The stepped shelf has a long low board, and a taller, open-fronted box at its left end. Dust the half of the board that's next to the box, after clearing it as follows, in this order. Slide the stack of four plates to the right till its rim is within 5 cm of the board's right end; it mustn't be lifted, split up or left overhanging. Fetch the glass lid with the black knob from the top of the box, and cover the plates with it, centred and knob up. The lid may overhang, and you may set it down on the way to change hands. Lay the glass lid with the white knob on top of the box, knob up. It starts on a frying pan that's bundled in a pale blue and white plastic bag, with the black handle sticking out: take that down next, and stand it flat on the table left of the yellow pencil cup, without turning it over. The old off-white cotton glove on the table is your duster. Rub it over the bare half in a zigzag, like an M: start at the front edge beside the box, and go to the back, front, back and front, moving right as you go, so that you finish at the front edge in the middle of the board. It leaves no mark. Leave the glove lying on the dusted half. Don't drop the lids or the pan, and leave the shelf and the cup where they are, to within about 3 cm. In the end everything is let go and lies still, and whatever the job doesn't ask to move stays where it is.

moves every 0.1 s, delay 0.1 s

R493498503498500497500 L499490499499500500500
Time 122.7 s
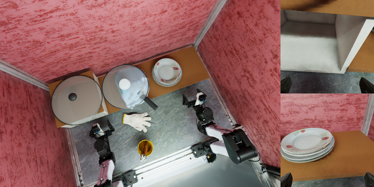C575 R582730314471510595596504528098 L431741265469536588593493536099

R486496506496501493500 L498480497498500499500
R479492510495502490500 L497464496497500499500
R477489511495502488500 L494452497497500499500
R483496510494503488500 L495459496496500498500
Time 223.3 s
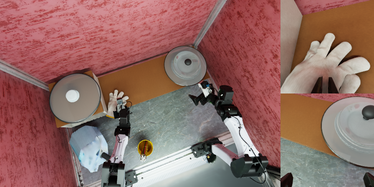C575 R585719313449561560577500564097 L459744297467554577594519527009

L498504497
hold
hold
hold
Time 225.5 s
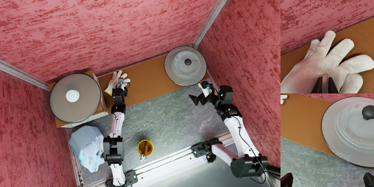C575 R585719313449561560577500564097 L459745339489548587597523499009

L505508530499513498491
L506509517498510498491
L505509507497507498491
L511508491496505498491
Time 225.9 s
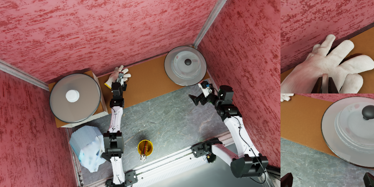C575 R585719313449561560577500564097 L460745346495546589597524493009

L518507482495504498491
L526507472495504498491
L532507464493503497491
L537507462492503497491
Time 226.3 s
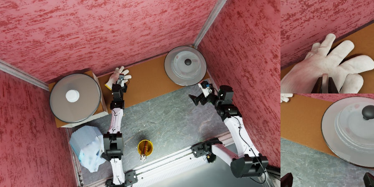C575 R585719313449561560577500564097 L463745341495546589597525492009

L538507462492502497491
L537507462493501497491
L535506462493501497491
L534506462494501496491
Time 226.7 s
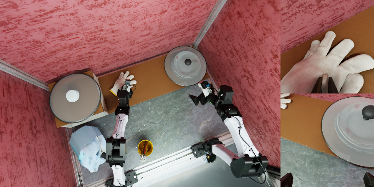C575 R585719313449561560577500564097 L473745331496548588596525491009

L533506462494501496491
L533505462494500496491
L533505462493500497491
L533505462493500497491
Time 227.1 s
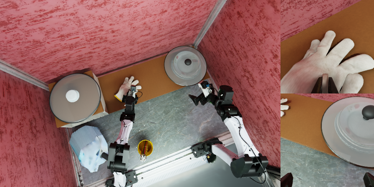C575 R585719313449561560577500564097 L482746320496550587596525491009

L532505461493500497491
L528506464494500497491
L525506467494500497491
L515503487495501497491
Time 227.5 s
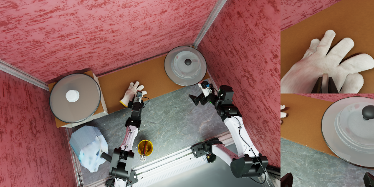C575 R585719313449561560577500564097 L491745311495551586596525491009

L508500505495503497491
L503499522496504497491
L504498534498506497491
L501500539499507498491
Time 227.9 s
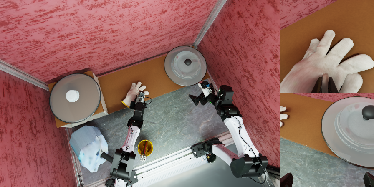C575 R585719313449561560577500564097 L493745315497552585597523489009

L499501539499507498491
L500500540499508498491
L502499540499508498491
L502500540499509499491
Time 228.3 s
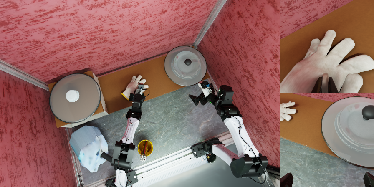C575 R585719313449561560577500564097 L492745329501551586596523485009

L502501539499509499491
L502501539499509499491
L501502538499509498491
L501503537499509498491
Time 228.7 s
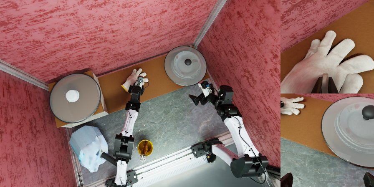C575 R585719313449561560577500564097 L492745342506549587595524480009

L501504536498508498491
L501508532498508498491
L501511527497508499491
L501512513496506499491
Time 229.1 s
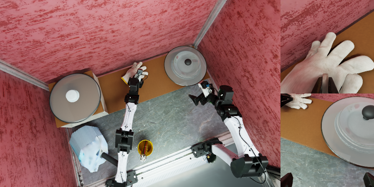C575 R585719313449561560577500564097 L492745355510546588594524477009

L501511503495505499491
L510510487494505499491
L519508478493505499491
L528508468493506498491
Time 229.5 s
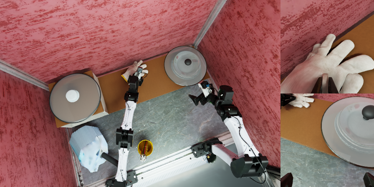C575 R585719313449561560577500564097 L492745356511544589594525476009

L535509461491506499491
L542509459492507499491
L545508459492507498491
L545508459492507498491
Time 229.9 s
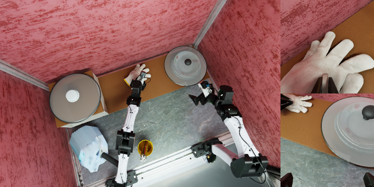C575 R585719313449561560577500564097 L500745346513547587593526472009

L544508459492507498491
L542508459492506498491
L541507459492506498491
L531507468492505497491
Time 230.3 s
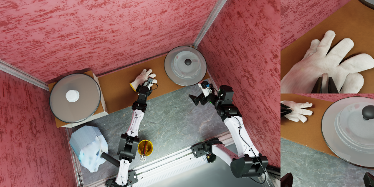C575 R585719313449561560577500564097 L511745336517549586591526468009

L528507471492505497491
L524506473493504498491
L523506472493504498491
L523506473493504498491
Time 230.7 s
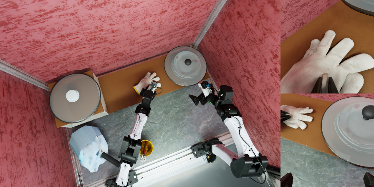C575 R585719313449561560577500564097 L516745330518550585591525466009

L522505476493504498491
L518505479493504498491
L516504481493504498491
L515504481493504498491
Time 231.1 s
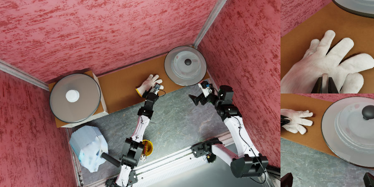C575 R585719313449561560577500564097 L520745327519550584590525465009

L516503481493504498491
L516503480493504498491
L516502481493504498491
L513502483493504498491
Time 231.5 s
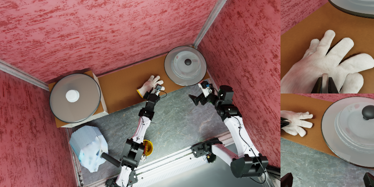C575 R585719313449561560577500564097 L522745325520551584590525464009

L510503486493503499491
L509503487494503499491
L508502487494503499491
L508502487494503498491
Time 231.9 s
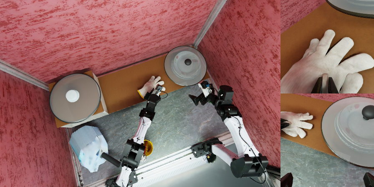C575 R585719313449561560577500564097 L523745324520551584590524464009

L507503489494503498491
L505503492495503499491
L503503495497502499491
L501503497
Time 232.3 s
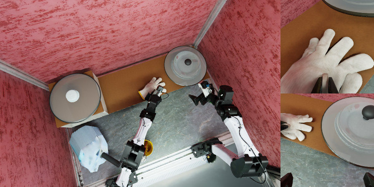C575 R585719313449561560577500564097 L525745322522554581589522461009

L501503499
L500502499
L500502500
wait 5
L500501500500500500537
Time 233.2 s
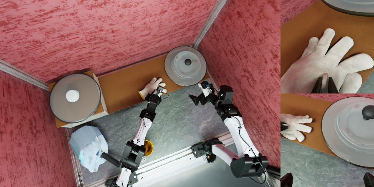C575 R585719313449561560577500564097 L525746321523555580589521460009

L500501500500500500537
L499501501500500501528
L495498503
L494498504502498501500
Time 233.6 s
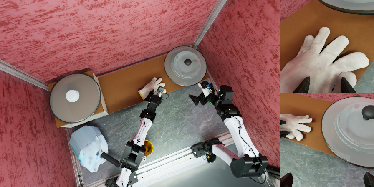C575 R585719313449561560577500564097 L527747320525556579589520458045

L495498504502498501500
L495498503
L497498503
L498498503
L498490502501499500509
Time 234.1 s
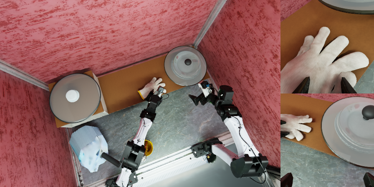C575 R585719313449561560577500564097 L527747320525556579588520458045

L499482502501499500509
L497466498501498499521
L496450495500497497517
L494436484500494493523
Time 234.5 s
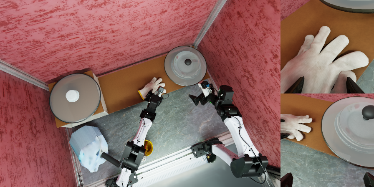C575 R585719313449561560577500564097 L525746318523559577588520458069

L493424477502492487514
L492422471503490483518
L491431467501489482511
L494449472500490484511
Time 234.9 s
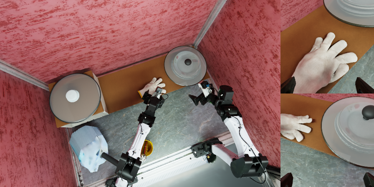C575 R585719313449561560577500564097 L521726310523557579593510466093

L497464476499492487505
L500478486499495491500
L501485493500497494500
L502486498501498496500
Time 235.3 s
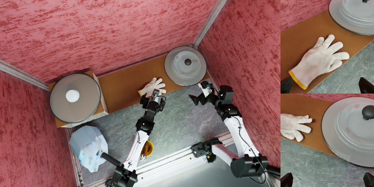C575 R585719313449561560577500564097 L520721305523558579596502471097

L503485499503499496500
L503483500503499497500
L504482501504500497500
L504482501504500497500
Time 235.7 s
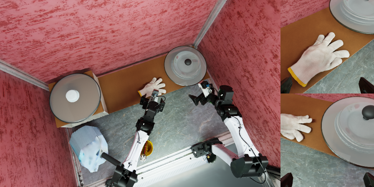C575 R585719313449561560577500564097 L520722304522559578596501472097

L503482501504500497500
L502485502504500498500
L502490502503500499500
L502495503
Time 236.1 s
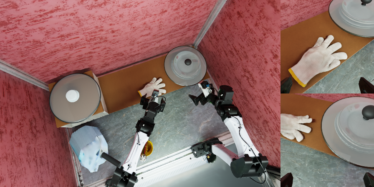C575 R585719313449561560577500564097 L520718304523556579596499472097

L501497503
L501497503
L500497503
L500499502
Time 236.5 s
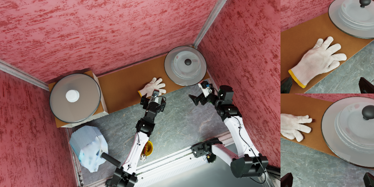C575 R585719313449561560577500564097 L521717304523555580596499472097

hold
L500503500
L500503500
L499503500
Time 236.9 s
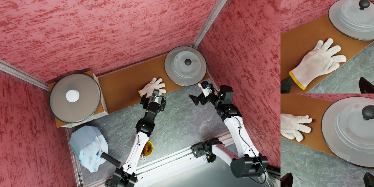C575 R585719313449561560577500564097 L521716304523555580596499473097

L500503500
L500503500
L500503500
L500503500
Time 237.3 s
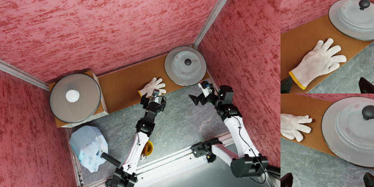C575 R585719313449561560577500564097 L521716304523555580596499473097

L500503500
L500503500
L500503500
L500503500
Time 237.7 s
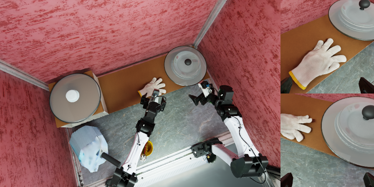C575 R585719313449561560577500564097 L521716304523555580596499473097

L500503500
L500503500
L500503500
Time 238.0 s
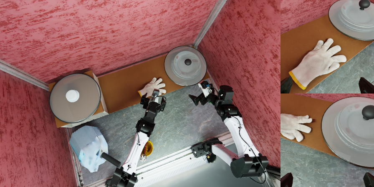C575 R585719313449561560577500564097 L521716304523555580596499473097

L500503500
L500503500
L500503500
L500502500
done
